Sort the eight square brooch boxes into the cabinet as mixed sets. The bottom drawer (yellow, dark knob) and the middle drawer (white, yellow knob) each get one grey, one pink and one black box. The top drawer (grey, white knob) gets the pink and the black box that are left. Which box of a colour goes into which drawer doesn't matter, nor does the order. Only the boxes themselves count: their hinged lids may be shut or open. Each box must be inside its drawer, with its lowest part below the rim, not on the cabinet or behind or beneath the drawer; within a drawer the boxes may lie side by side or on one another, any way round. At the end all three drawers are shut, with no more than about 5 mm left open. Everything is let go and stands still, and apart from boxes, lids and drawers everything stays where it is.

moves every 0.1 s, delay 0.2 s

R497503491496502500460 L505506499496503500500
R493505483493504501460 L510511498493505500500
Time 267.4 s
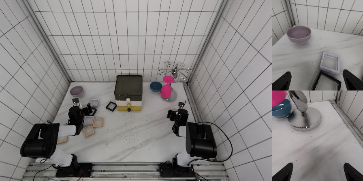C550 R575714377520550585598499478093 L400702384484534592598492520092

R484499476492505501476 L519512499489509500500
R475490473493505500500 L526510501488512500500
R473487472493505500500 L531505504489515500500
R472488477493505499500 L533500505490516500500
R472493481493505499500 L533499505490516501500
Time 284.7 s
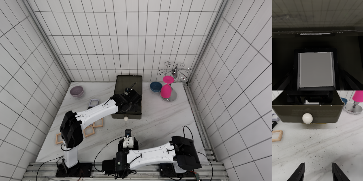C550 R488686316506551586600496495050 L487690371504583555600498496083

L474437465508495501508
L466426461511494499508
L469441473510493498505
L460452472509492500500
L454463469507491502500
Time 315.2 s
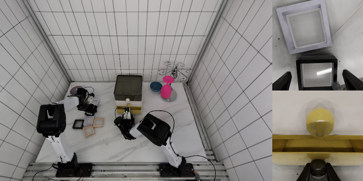C550 R482720375507538592600497494029 L409725383509596527596498474091

R513512452486504498490 L500519499497500500500
R514512450485503497490 L500520498496500500500
R515512454486503497490 L500519498496500500500
R514510452486503497490 L500517498497500500466
R513509450485503498490 L500516498497500500466
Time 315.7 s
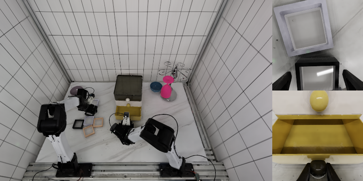C550 R482720360507547588600497493030 L409727383509596526596498474091

R513508455486503498490 L500515498497500500482
R511507458487502498490 L500515498497500500490
R508505460488501498490 L500515498497500500490
R505503468489500499490 L501504491494500500490
R505502477491500499490 L501493485491501500490
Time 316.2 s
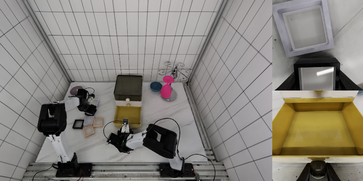C550 R481720346507553584600498494030 L409727383509596526596498474069

R505502485492500499490 L505479483492503500490
R504502488493499499490 L510465485495506500490
R504502490493499499490 L514453489499508500490
R504502490493499499490 L511459495501507500490
R504502490493499499522 L521463494503511500490
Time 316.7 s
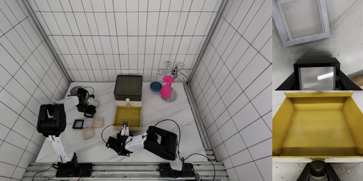C550 R481720342506555583600498494030 L409721378509598519596496472069

R504502490493499499522 L529470489502515499490
R504500492495500498516 L535470486503518499490
R503494497 L540472484504521498490
R500491501 L543477481504522498490
R498491503504500501500 L540485480503520498490
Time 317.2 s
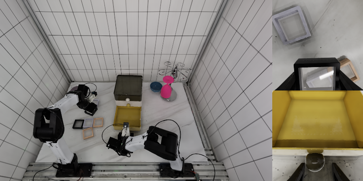C550 R482723339507563578600495495050 L418709376512597523590499457069

R501491500504502500500 L540489477501520498490
R505490496505503499500 L540488476501521497490
R507491494505504499500 L538487478501520497490
R505485484507505498500 L540487476501520497490
R502480475510505498500 L541487475501521497490
